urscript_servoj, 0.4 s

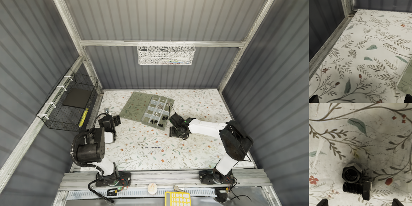R joints 41 99 57 -33 6 45, 269 -93 34, 25 9 -96, -8 -99 -11, 69. L joints 8 93 25 43 -13 0, 389 393 81, 85 33 -42, 33 -94 -9, 94. Camera -129 71 877, 63 -1 -77, -2 -100 0
servoj([0.7080, 1.7192, 0.9864, -0.5782, 0.1082, 0.7907]) # right
rq_move(68) # right
servoj([0.1314, 1.6221, 0.4350, 0.7555, -0.2220, -0.0043]) # left
rq_move(0) # left

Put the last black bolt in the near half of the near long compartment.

servoj([0.7177, 1.7642, 0.9786, -0.5151, 0.1361, 0.8290]) # right
rq_move(65) # right
